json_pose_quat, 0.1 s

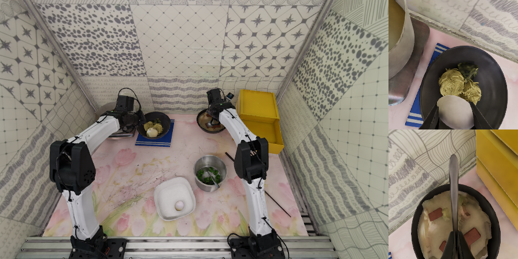R 601 -202 147, 66 -22 -72, -55 -79 -27, 5. L 558 224 135, 65 -9 -76, 24 -92 31, 35. Camera -46 -58 800, 63 -1 -78, 0 -100 1
{"right": {"position": [0.601, -0.202, 0.147], "rotation": [0.014, -0.870, 0.325, -0.372], "gripper": 0.005}, "left": {"position": [0.558, 0.224, 0.135], "rotation": [0.110, 0.922, 0.168, 0.331], "gripper": 0.035}}

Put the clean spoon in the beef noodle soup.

{"right": {"position": [0.618, -0.211, 0.137], "rotation": [0.010, -0.851, 0.350, -0.392], "gripper": 0.001}, "left": {"gripper": 0.033}}
